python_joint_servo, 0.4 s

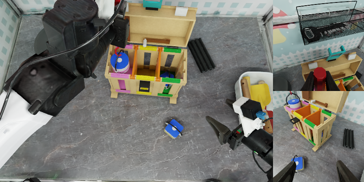R joints -6 40 32 -25 -41 -24, 251 -225 206, 71 57 -41, 63 -78 1, 74. L joints -36 93 97 -19 -18 -3, 441 55 390, 92 -28 -27, -30 -95 -3, 18. Camera 122 1 729, 33 2 -94, 3 -100 -1
right.servo_j([-0.108, 0.698, 0.565, -0.444, -0.709, -0.417])
right.gripper.move(0.074)
left.servo_j([-0.623, 1.629, 1.687, -0.326, -0.311, -0.049])
left.gripper.move(0.018)

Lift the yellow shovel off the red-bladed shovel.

right.gripper.move(0.075)
left.servo_j([-0.613, 1.585, 1.643, -0.226, -0.282, -0.031])
left.gripper.move(0.000)
